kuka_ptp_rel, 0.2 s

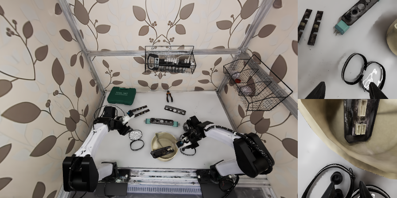R joints 22 83 40 -43 -25 -92, 176 -148 45, -9 42 -90, 90 41 10, 32. L joints -2 69 49 -46 28 45, 267 219 150, 36 -48 -80, -79 -61 1, 62. Camera -145 48 887, 66 4 -75, 1 -100 -4

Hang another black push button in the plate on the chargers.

R: PTP_REL {A1 -0.07, A2 0.05, A3 -0.16, A4 0.19, A5 -0.01, A6 -0.07}
R: GRIP(31.4)
L: GRIP(63.1)
